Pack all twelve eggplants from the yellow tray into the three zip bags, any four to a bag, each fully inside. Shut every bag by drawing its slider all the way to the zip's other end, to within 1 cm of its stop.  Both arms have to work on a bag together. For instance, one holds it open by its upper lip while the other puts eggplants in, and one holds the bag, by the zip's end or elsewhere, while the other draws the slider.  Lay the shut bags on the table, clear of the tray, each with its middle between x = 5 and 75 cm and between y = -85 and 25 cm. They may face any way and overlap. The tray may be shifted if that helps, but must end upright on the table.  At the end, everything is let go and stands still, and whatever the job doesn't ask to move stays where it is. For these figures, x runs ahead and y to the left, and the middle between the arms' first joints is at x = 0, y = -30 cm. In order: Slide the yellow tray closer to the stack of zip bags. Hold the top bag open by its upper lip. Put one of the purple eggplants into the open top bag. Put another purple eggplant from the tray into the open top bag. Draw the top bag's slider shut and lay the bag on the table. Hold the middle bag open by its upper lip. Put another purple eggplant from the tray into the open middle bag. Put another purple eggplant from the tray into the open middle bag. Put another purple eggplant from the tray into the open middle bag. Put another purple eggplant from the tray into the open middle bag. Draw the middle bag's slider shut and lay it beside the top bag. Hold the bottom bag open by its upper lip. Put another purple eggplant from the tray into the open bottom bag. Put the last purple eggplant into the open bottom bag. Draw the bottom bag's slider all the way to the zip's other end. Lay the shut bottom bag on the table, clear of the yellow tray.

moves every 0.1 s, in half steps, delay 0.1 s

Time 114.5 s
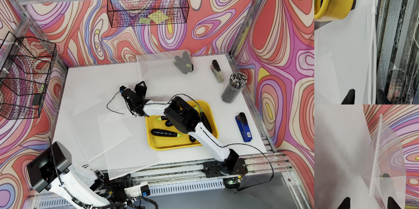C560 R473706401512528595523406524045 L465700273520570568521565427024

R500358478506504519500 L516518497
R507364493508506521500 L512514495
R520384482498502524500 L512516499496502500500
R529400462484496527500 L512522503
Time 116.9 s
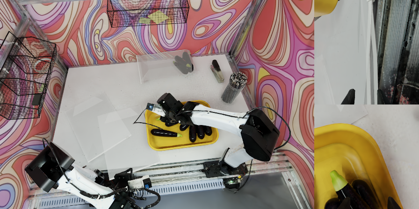C560 R504694349468581549527459587045 L464709280516572567516565426024

R537480449478490520500 L508500503497500494500
R541480445476488520500 L508500503497500494500
R539480439474484520500 L508500503497500492500
R537482445478486518500 L508500505497498492500
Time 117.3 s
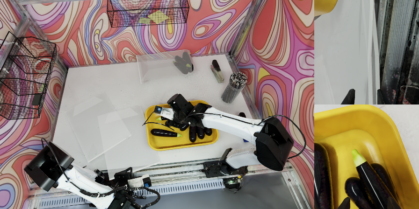C560 R511694341460585535526474593045 L463709281516572567516565426024

R537480445478486518500 L508500503497498492500
R533480447480486518500 L508500503497498492500
R535482449480486518500 L508502503497500494500
R526480460487488515500 L508500503497500494500
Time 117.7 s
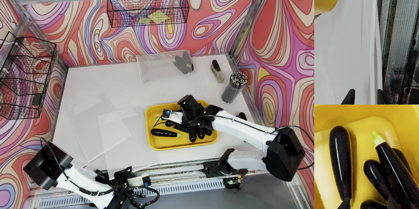C560 R518695333454586522522487597045 L463710282516572567516565426024

R519480466489490513500 L508500501497500492500
R515482471491490513500 L510498501497498492500
R516482473493492513500 L510500501497498492500
R516480477495494512500 L510498499497498492500
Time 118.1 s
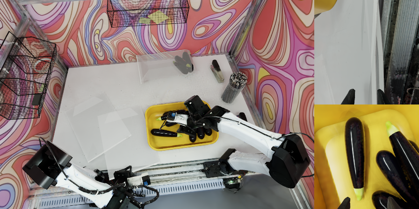C560 R521695328450585514519495598045 L463710283516572567516565426024

R512478479495494512500 L508500499497500492500
R512478483495494512500 L508498499497500492500
R514482483495496510500 L508498501497498494500
R514482481497496510500 L510498499497498494500
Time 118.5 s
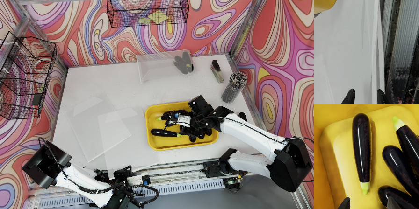C560 R524695326448585509517500598045 L462710284516572567516565426024

R507482485499496510500 L510498499497498494500
R505480490501496510500 L510498497497500492500
R500480496501498508500 L510498497497498492500
R500480498503498508500 L508498497497498494500
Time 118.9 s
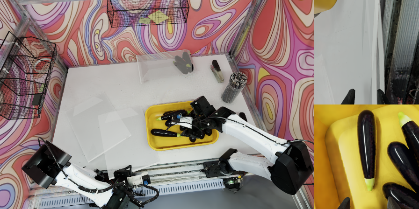C560 R525695324447584506516503599045 L463710284517572567517565426024

R500480500503500506500 L506500499
R500480500503500506500 L504500498
R500482500503500506500 L504498498
R500486502
